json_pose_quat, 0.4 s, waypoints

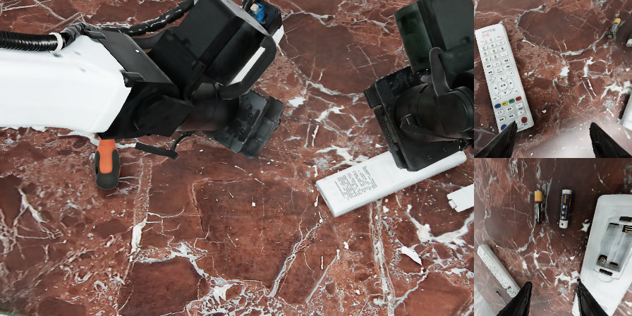R 328 -94 64, 41 25 -87, -68 -55 -48, 47. L 314 70 67, 54 -27 -80, -42 -90 2, 76. Camera -107 -4 700, 49 10 -87, 19 -98 0
{"right": {"position": [0.328, -0.094, 0.064], "rotation": [0.211, -0.870, 0.425, -0.135], "gripper": 0.047}, "left": {"position": [0.314, 0.070, 0.067], "rotation": [0.079, 0.925, -0.203, 0.310], "gripper": 0.076}}

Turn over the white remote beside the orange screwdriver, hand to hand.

{"right": {"position": [0.313, -0.058, 0.104], "rotation": [0.368, -0.832, 0.389, -0.142], "gripper": 0.055}, "left": {"position": [0.365, 0.101, 0.085], "rotation": [0.041, 0.942, -0.098, 0.319], "gripper": 0.081}}
